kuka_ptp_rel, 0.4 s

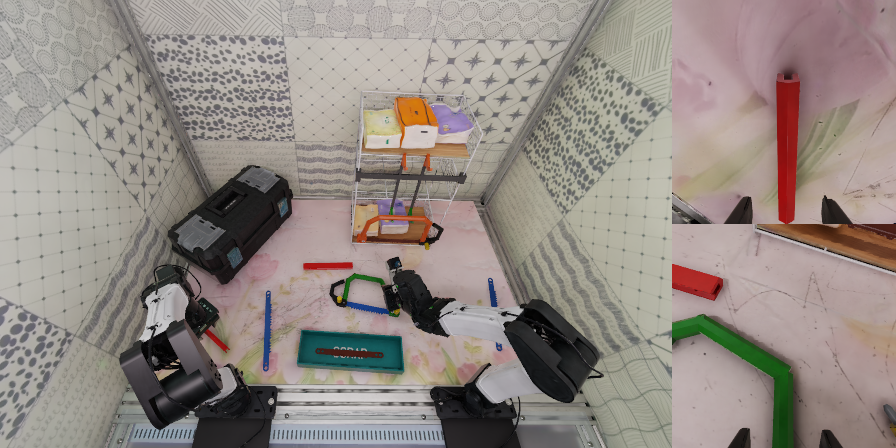R joints 39 85 30 11 15 12, 306 -118 63, 70 23 -67, 32 -95 2, 39. L joints 35 77 45 -58 -2 -20, 164 419 69, 0 1 -100, 82 -58 0, 40. Camera -119 62 894, 63 -1 -78, 0 -100 1

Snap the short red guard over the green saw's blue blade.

R: GRIP(39.9)
L: PTP_REL {A1 -0.37, A2 1.39, A3 -3.64, A4 4.95, A5 0.00, A6 -0.34}
L: GRIP(40.5)
